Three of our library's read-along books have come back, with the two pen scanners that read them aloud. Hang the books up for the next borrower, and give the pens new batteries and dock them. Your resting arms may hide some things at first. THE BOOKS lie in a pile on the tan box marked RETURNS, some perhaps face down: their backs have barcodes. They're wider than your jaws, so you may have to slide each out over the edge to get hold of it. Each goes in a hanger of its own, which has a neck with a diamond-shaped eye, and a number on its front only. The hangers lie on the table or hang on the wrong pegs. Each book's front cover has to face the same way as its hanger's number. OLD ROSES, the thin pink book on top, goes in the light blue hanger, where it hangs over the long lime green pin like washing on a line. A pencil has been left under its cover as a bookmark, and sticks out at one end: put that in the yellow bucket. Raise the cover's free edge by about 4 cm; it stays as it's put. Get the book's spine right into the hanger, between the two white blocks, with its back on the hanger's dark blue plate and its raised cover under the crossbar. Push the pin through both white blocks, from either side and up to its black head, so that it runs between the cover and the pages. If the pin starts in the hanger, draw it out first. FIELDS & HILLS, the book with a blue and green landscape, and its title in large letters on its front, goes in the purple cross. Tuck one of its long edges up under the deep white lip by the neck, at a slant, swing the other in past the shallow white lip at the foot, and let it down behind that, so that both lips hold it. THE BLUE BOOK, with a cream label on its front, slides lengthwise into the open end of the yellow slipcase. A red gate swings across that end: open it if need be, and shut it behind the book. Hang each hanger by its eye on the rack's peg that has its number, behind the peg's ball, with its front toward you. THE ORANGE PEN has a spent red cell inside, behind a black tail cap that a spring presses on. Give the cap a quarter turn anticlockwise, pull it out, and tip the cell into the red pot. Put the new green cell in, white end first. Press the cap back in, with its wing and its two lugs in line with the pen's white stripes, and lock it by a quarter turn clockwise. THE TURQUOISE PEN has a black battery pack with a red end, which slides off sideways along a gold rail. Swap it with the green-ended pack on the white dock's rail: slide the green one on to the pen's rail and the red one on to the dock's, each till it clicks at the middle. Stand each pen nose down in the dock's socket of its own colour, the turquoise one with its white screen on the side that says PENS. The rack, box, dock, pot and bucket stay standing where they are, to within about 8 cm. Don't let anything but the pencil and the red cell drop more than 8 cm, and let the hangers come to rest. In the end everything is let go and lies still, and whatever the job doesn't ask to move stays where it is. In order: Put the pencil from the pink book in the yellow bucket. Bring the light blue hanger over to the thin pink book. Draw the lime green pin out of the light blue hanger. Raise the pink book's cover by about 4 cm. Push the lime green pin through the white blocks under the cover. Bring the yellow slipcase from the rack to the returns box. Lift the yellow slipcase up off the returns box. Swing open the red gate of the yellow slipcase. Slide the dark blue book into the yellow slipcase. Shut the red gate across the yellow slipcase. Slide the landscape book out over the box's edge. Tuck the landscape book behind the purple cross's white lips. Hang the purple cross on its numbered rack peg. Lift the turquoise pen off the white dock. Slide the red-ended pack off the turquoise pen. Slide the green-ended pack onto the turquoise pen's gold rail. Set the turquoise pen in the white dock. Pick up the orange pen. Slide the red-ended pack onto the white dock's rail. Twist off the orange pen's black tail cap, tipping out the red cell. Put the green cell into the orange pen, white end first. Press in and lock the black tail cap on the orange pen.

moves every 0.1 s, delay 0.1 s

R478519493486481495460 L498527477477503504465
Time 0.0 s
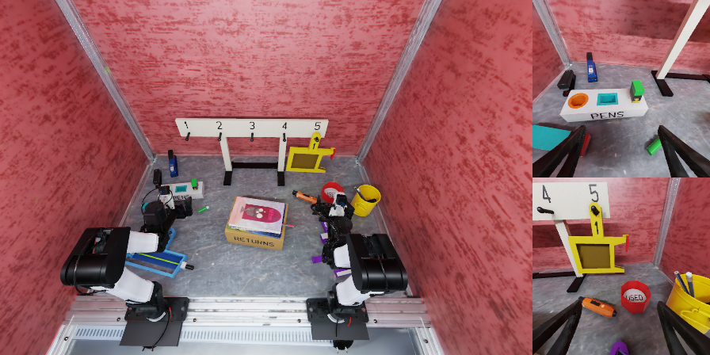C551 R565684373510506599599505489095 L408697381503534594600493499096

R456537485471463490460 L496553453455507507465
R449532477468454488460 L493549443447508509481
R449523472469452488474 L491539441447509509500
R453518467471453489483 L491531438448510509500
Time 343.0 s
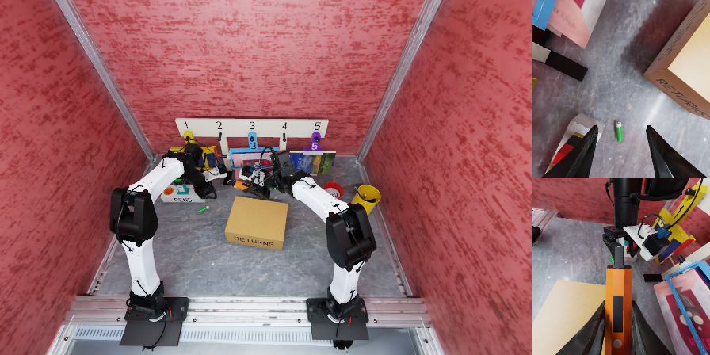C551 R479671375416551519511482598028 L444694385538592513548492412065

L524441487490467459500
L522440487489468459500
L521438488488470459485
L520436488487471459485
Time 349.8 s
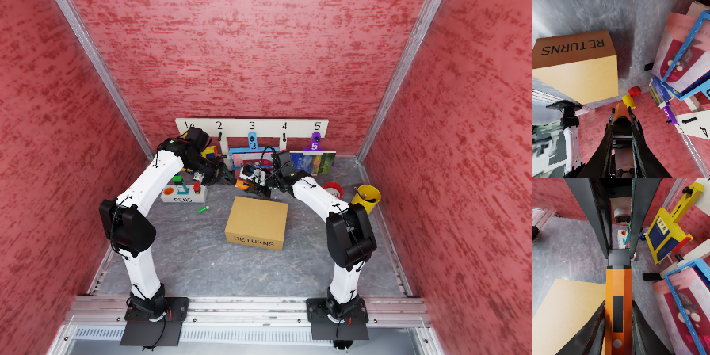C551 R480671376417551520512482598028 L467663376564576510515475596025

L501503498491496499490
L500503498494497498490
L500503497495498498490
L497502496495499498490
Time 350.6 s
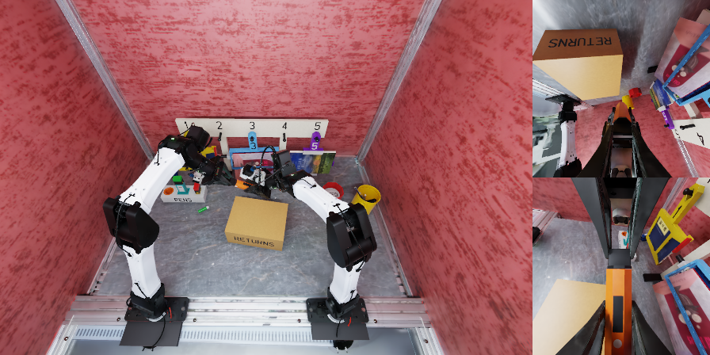C551 R479671376416551519511482598028 L467663375564577506511483598025

R502502502 L469486499
R504504502499502498490 L475490500
R505505502499503497490 L483495499
R505505503499503497490 L493501492497501501490
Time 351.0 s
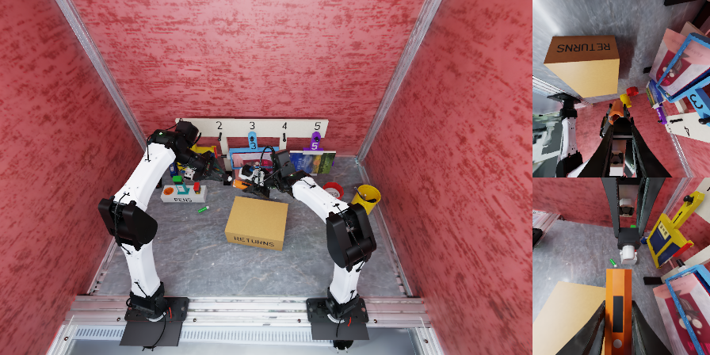C551 R478670375415549518510482598028 L459658378565576509509481598025

R504504503500503498490 L496502491496501501490
R504503504500503498490 L497502491497501500490
R504502504 L497502492497501500490
R503502503 L498502493
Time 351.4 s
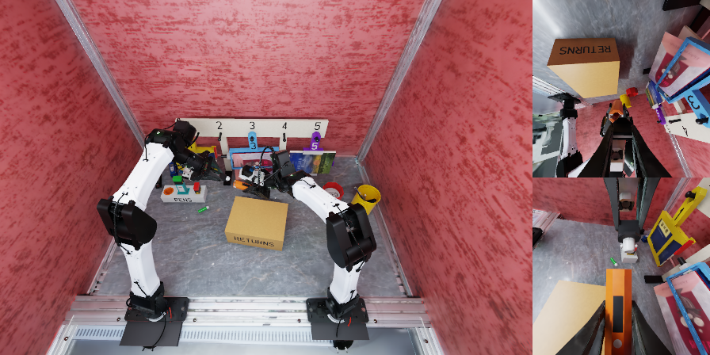C551 R479671375416551518511482598028 L458659377564576508509482598025

R502501502 L498500494
L499500495
L499499497
L500497498
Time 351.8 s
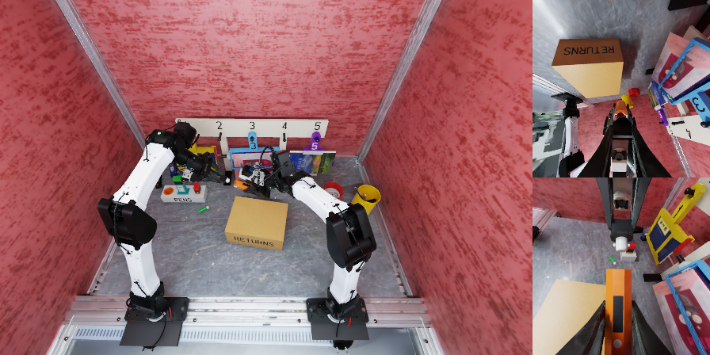C551 R479671376417551520512482598028 L458660376564576506510484598025

L500496499
L500496499
L500496500
R530511512503518491490 L496504499515515504490
R560522524505537481490 L491512499530530508490
R580521527508548478490 L488521496535539511490
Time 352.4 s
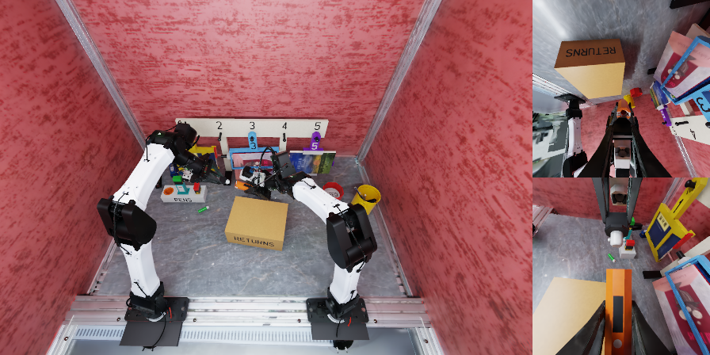C551 R482675376421556524517482597028 L458661375564577504517481597025

R586507531513551479490 L486526498537542512490
R585499529516551481490 L486528501536542512490
R584498527517550482490 L486530502536542513490
R586500523517550482490 L485529503536542513490
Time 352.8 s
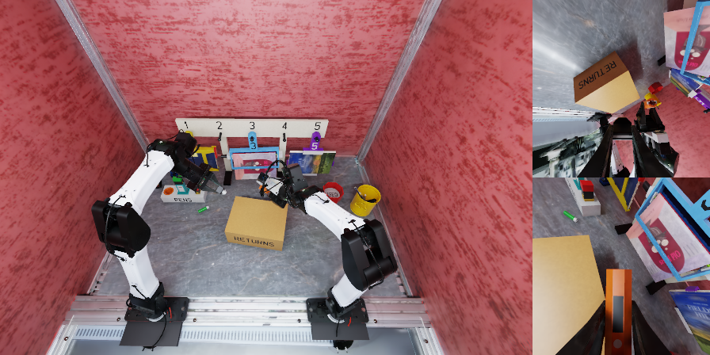C551 R506683379455569557551467580028 L455669370559581502553459574025

R589500521517550482490 L485527503536542513490
R590497517518550482490 L485526504536543512490
R590494514520550482490 L485527505535543513490
R588493509520550482490 L485527506535543513490
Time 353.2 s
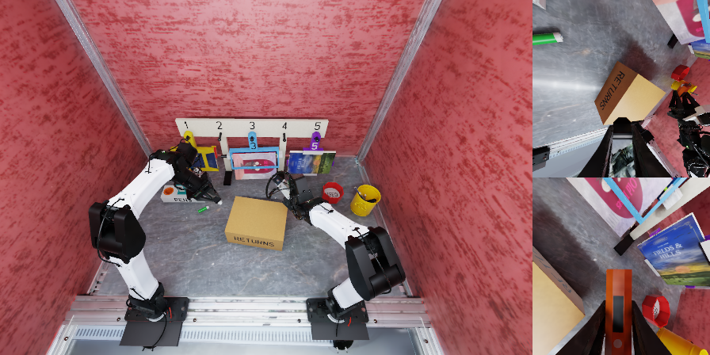C551 R530690382499567574570448549028 L451679367553585502580449534025

R587493505520550482490 L485527506535543513490
R587497501517549479490 L485525506535543513490
R587506496513548477490 L485524507535544513490
R587513489504544473490 L485523509535544513490
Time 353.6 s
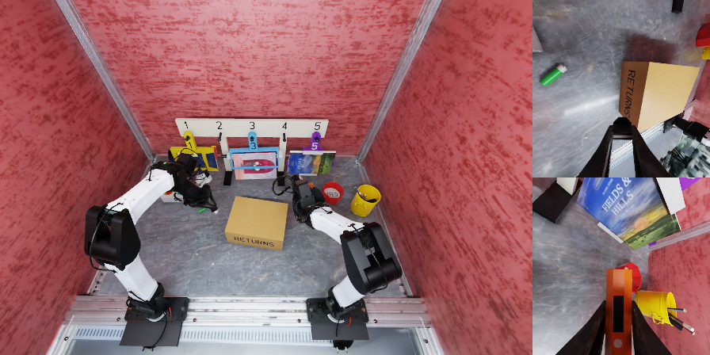C551 R554692382544554572570429510028 L447688364547588505588454485025

R585516485498541471490 L485524510534544513490
R562510488489528474490 L485524510534544514490
R537500494482515478490 L485523510534543514490
R516488500480506482490 L485522511533541513490
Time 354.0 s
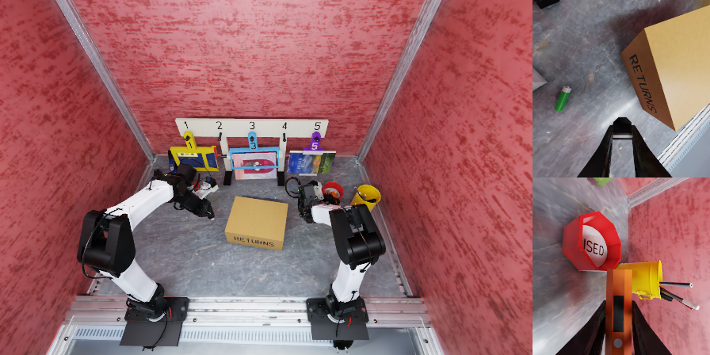C551 R577702378577544547551414497028 L444697360541591509575472440025

R509486502478502483490 L485521511532539513490
R508491499474501483490 L488525513524527509490
R507495496472500483490 L492530512516515506490
R507494496471499483490 L495524513510506504490
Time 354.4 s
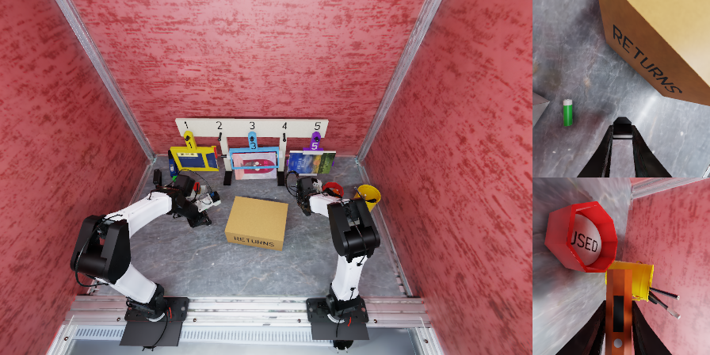C551 R578699381582543538541410513028 L441706358538591515550493414025

R506492498471499483490 L496519512506502503490
R506490500471497484490 L496515511504500502490
R506490502470496485490 L496515509502500502490
R506489501470495485490 L496513507
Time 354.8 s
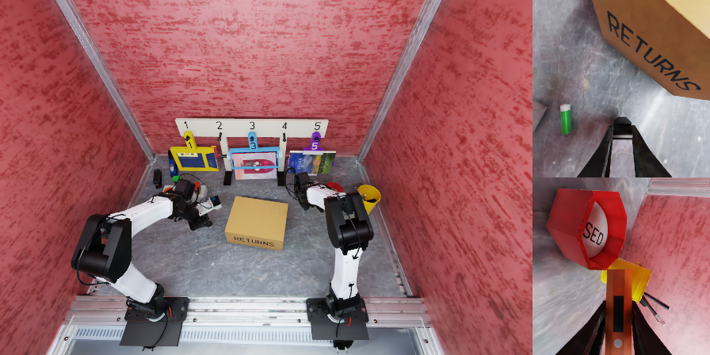C551 R578698382584544531532413537028 L441710358538591517547497412025

R506489502469494485490 L496511507
R507490502469494486490 L496508507
R508490502468494486490 L496508506
R508489504470494488490 L496508506
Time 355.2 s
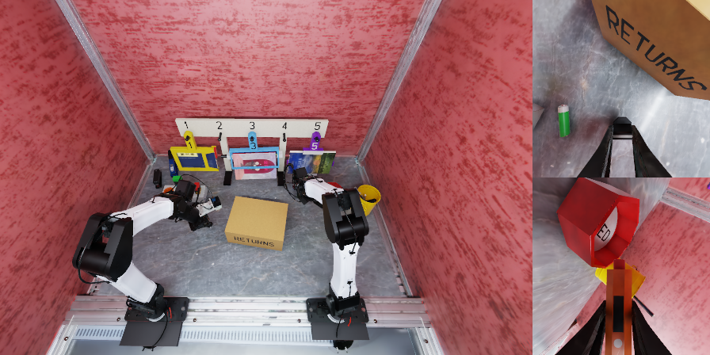C551 R578697384586545526523423559028 L441711358538591517547497412025

R509489505471494489490 L496508506
R509488507472494490490 L496507505
R509490509473494491490 L496504504
R508494504479496492490 L498502503
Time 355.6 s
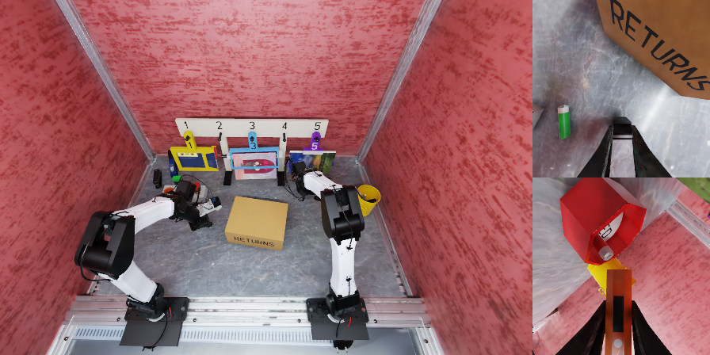C551 R578693389587545522514436576028 L440713360537591518547498412025

R508498498484498493490
R507500494488499494490
R507500496491500495490
R507499497493500495490
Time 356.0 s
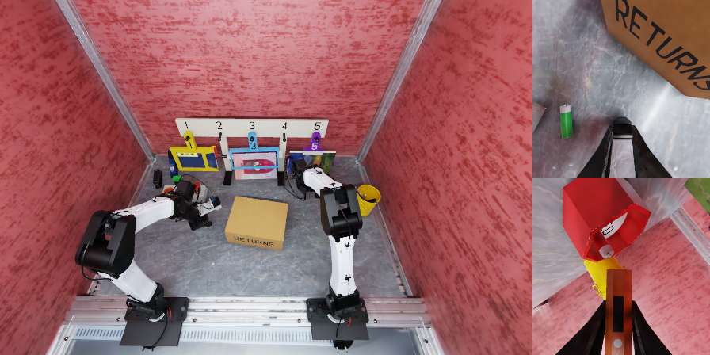C551 R578693389587545520510444582028 L439713360536591518547499412025

R506499498494501496490
R506499498495501496490
R504498499497500496490
R503497499499500497490
